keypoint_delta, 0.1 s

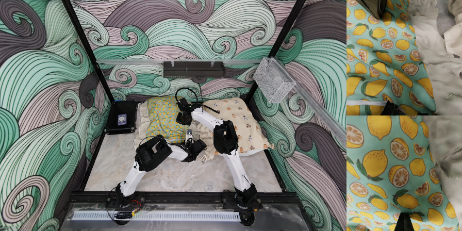R 51 800 631, -20 91 36, 92 30 -25, 0. L 92 843 510, -2 51 86, 100 -1 2, 23. Camera 866, -1 75 66, 100 1 0

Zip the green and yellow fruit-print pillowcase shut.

R494501504489494506489496507 L499501493486501499506499500
